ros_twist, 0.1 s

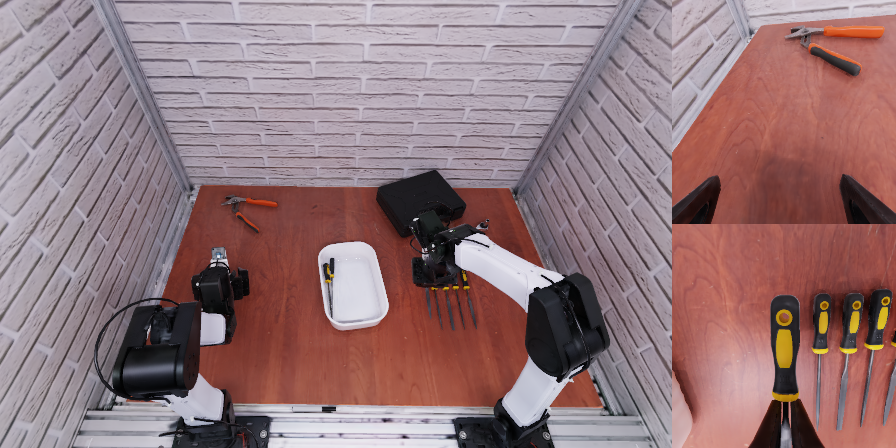R 338 -177 81, 20 -3 -98, -3 -100 2, 6. L 371 373 55, 83 30 -47, 24 -95 -19, 85. Camera -118 66 886, 63 0 -78, 0 -100 1

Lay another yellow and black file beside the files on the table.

right_twist: {linear: {x: -0.013, y: -0.027, z: -0.069}, angular: {x: -0.03, y: 0.03, z: 0.01}}
right_gripper: {position: 0.000}
left_twist: {linear: {x: 0.000, y: 0.000, z: 0.000}, angular: {x: 0.00, y: 0.00, z: 0.00}}
left_gripper: {position: 0.085}
